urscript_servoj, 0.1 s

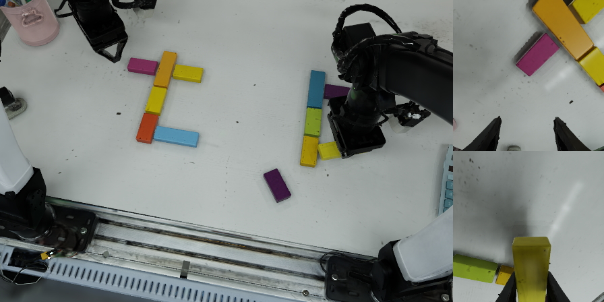R joints 20 94 55 -56 0 90, 232 -209 53, -4 -2 -100, -93 -37 4, 28. L joints -8 110 84 -65 0 41, 347 262 90, -1 1 -100, -73 -68 0, 54. Camera -131 -61 720, 43 8 -90, 18 -98 0
servoj([0.3435, 1.6423, 0.9686, -0.9714, -0.0017, 1.5749]) # right
rq_move(176) # right
servoj([-0.1339, 1.9136, 1.4575, -1.1287, 0.0046, 0.7121]) # left
rq_move(103) # left

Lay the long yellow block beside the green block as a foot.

servoj([0.2859, 1.5593, 0.8760, -0.9245, -0.0009, 1.7523]) # right
rq_move(208) # right
rq_move(104) # left
